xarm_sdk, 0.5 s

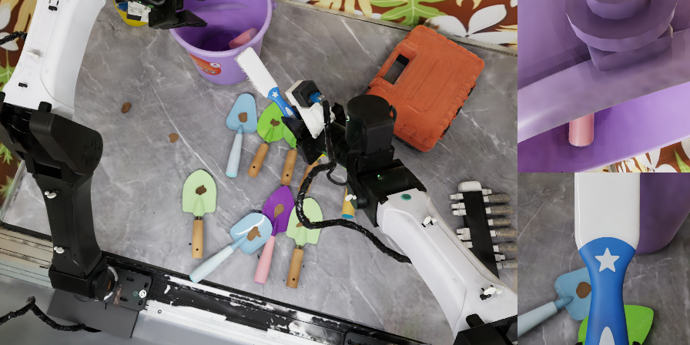R 397 7 149, 44 75 -50, 86 -51 0, 22. L 536 220 203, 35 -54 -77, 94 22 28, 46. Camera 146 3 756, 21 6 -98, 25 -97 0
right.set_servo_cartesian([396.8, 6.8, 148.7, 179.9, -60.2, 59.5])
right.set_gripper_position(198)
left.set_servo_cartesian([535.9, 220.0, 202.9, 160.1, 35.5, 91.4])
left.set_gripper_position(419)

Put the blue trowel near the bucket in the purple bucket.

right.set_gripper_position(0)
left.set_servo_cartesian([480.9, 203.5, 231.7, 151.7, 13.3, 72.7])
left.set_gripper_position(426)
